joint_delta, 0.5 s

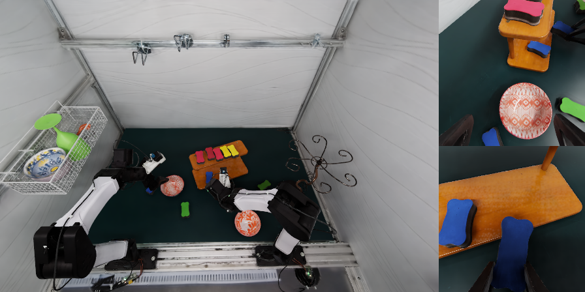R joints 52 95 44 -5 36 38, 300 -83 56, 74 -1 -67, 3 -100 4, 29. L joints 0 73 52 -34 36 45, 312 205 171, 46 -59 -66, -82 -57 -5, 88. Camera -131 -45 879, 64 -2 -76, -2 -100 1

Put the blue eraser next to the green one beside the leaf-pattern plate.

R613519567240634837488 L375649705397442488501
